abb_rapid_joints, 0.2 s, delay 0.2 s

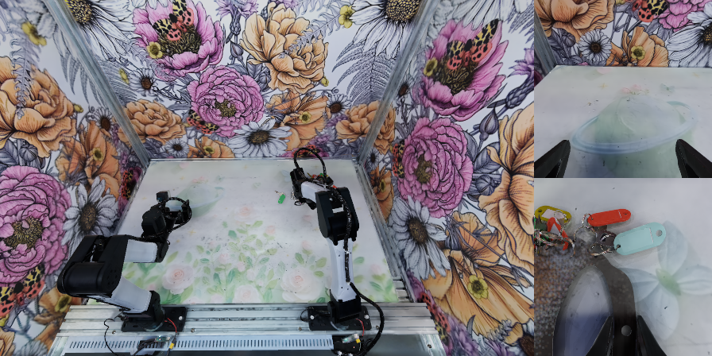R joints 13 127 87 -33 37 69, 474 -308 14, 34 -55 -76, -88 -48 -5, 20. L joints 0 90 20 56 0 -1, 394 304 110, 97 0 -25, 0 -100 1, 92. Camera -135 -71 885, 65 0 -76, -1 -100 0
T_ROB_R: MoveAbsJ [12.6,127.3,87.3,-32.6,36.9,69.2], vmax, fine, tool0;
T_ROB_R: g_MoveTo 20.1;
T_ROB_L: MoveAbsJ [-0.1,90.1,19.9,55.5,-0.1,-0.7], vmax, fine, tool0;
T_ROB_L: g_MoveTo 92.2;

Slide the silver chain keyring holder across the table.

T_ROB_R: MoveAbsJ [14.0,114.6,68.3,-27.0,36.3,69.1], vmax, fine, tool0;
T_ROB_R: g_MoveTo 0.0;
